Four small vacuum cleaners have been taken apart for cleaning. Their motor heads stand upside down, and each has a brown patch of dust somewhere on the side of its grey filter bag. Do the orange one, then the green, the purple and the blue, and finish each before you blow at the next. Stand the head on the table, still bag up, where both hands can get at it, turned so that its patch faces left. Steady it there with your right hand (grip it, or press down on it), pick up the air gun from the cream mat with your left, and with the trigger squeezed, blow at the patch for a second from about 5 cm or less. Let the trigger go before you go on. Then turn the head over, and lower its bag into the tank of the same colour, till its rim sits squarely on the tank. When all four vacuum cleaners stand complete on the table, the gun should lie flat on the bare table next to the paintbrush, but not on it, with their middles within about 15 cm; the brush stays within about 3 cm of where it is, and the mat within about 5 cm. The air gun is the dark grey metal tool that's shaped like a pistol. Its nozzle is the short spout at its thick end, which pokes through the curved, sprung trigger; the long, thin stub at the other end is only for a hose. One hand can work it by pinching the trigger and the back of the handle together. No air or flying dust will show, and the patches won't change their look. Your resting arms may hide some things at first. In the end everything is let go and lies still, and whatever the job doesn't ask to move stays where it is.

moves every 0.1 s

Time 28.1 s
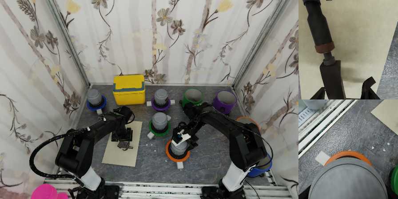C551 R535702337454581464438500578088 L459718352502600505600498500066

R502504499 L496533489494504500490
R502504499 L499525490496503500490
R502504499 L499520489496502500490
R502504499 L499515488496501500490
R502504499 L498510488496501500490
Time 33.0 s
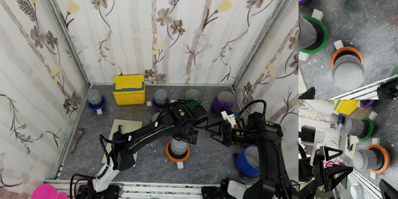C551 R565665338418543537546589498098 L536680338512598518593495464099

R533483506464551521500 L507520494500500504500
R535485506465552521500 L497513499500498504500
R536488505465553521500 L496509501500498502500
R539490504465554520500 L498504501
R542491504466556520500 L498503501
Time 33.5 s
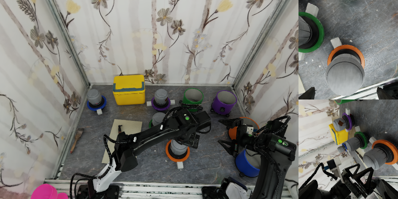C551 R575660338439548563503581441098 L537685337509598518593498464099

R541488505472552517500
R538484505478548513500 L499498501
R531484505486537508500 L498499500
R526484506492527503500 L498498500
R520487506497518499500 L498497500
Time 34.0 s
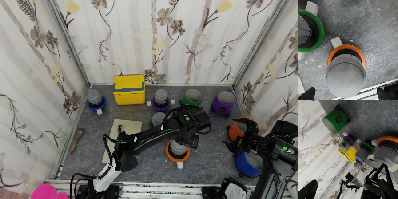C551 R584657337461559571461559429098 L536686337508598518594499465099

R516490506500511497500 L500494500
R513492506502508496500 L500494500
R512491507504505495500 L500495500
R511490507504504495500 L500495500
R511490507505504494500 L500496500
